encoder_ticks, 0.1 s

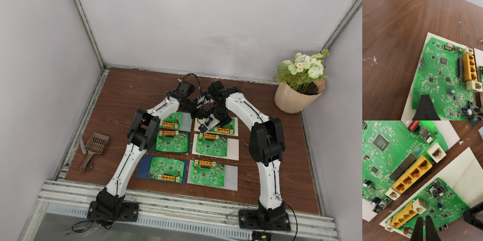R joints 24 128 109 -65 1 -107, 408 -118 59, 4 2 -100, 75 66 5, 5. L joints -28 152 127 -30 47 31, 485 -81 30, 0 -83 -56, -96 -16 24, 2. Camera -149 36 959, 54 2 -84, 5 -100 2
2322,3499,3291,1304,2055,833,5,1732,3780,3489,1705,2586,2401,2

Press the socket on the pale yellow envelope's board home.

2320,3503,3290,1296,2052,831,4,1729,3782,3493,1712,2587,2400,2
